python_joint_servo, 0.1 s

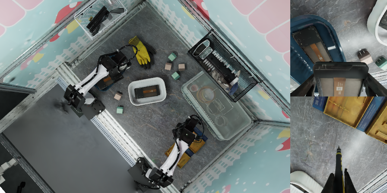R joints 19 105 96 -81 0 75, 323 -196 154, -1 0 -100, -84 -55 1, 15. L joints 7 84 70 -79 4 17, 233 321 143, -4 -9 -99, -14 -98 10, 73. Camera 247 42 1517, 3 4 -100, 78 -62 0
right.servo_j([0.330, 1.836, 1.668, -1.407, -0.008, 1.303])
right.gripper.move(0.015)
left.servo_j([0.125, 1.466, 1.220, -1.371, 0.077, 0.297])
left.gripper.move(0.073)

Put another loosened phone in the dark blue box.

right.gripper.move(0.000)
left.servo_j([0.234, 1.486, 1.286, -1.369, -0.003, 0.233])
left.gripper.move(0.032)
